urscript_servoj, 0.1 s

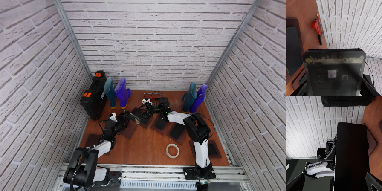R joints 28 121 75 46 -72 90, 367 67 214, -16 99 -1, -1 -1 -100, 92. L joints -12 82 23 50 24 -89, 364 156 175, 80 -59 -15, 15 -4 99, 73. Camera -78 74 936, 64 -4 -77, -6 -100 1
servoj([0.4844, 2.1190, 1.3099, 0.8042, -1.2570, 1.5677]) # right
rq_move(4) # right
servoj([-0.2112, 1.4326, 0.4063, 0.8669, 0.4143, -1.5541]) # left
rq_move(56) # left

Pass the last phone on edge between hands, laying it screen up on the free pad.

servoj([0.4845, 2.1253, 1.2861, 0.8340, -1.2646, 1.5755]) # right
rq_move(1) # right
servoj([-0.2213, 1.4290, 0.4266, 0.9539, 0.4574, -1.5618]) # left
rq_move(91) # left
